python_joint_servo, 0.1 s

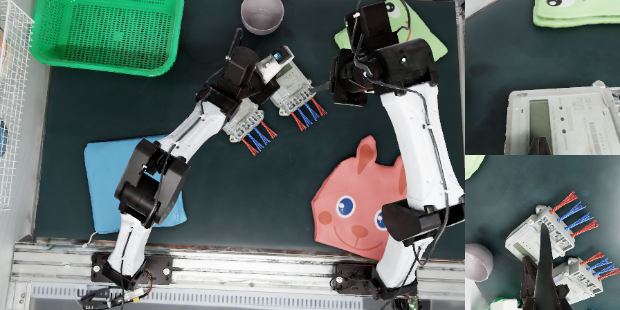R joints 18 126 137 -87 -3 112, 438 -147 213, 21 12 -97, -98 6 -20, 18. L joints -29 135 94 4 21 16, 510 -40 64, 48 -67 -57, -82 -58 -1, 0. Camera 175 59 940, 13 1 -99, 4 -100 0
right.servo_j([0.312, 2.203, 2.397, -1.517, -0.050, 1.953])
right.gripper.move(0.018)
left.servo_j([-0.500, 2.349, 1.634, 0.062, 0.364, 0.286])
left.gripper.move(0.000)

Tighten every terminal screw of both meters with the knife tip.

right.servo_j([0.317, 2.159, 2.417, -1.523, -0.034, 1.830])
right.gripper.move(0.000)
left.servo_j([-0.502, 2.354, 1.626, 0.044, 0.361, 0.286])
